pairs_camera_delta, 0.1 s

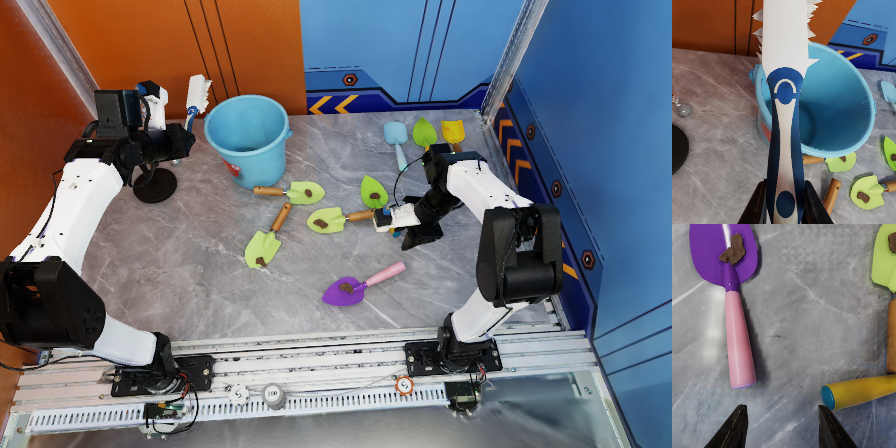R 154 30 906, -39 54 74, -22 -84 50, 43. L -319 -179 836, 23 -30 92, 96 -9 -27, 22. Camera 878, 0 -53 -85

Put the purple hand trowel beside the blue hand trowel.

R: position x=-5 y=+28 z=-14 rotation rx=-2.6 ry=-4.9 rz=-5.1 grip=+1 | L: position x=+0 y=+0 z=+0 rotation rx=-0.1 ry=+0.0 rz=+0.0 grip=-22
